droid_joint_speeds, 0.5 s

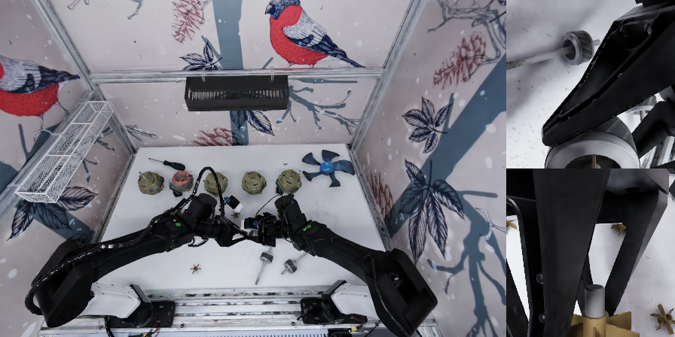R joints 34 72 33 0 -35 -43, 221 -38 135, 19 83 -52, 97 -7 25, 44. L joints -43 80 45 -8 31 -14, 210 -12 141, 11 -79 -61, -71 -49 50, 42. Camera -121 -56 880, 64 0 -77, -2 -100 -1

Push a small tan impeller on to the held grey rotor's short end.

[0.08, 0.00, 0.09, -0.16, 0.12, -0.14, 1.00, 0.16, -0.18, 0.09, -0.37, 0.14, 0.21, 0.55]
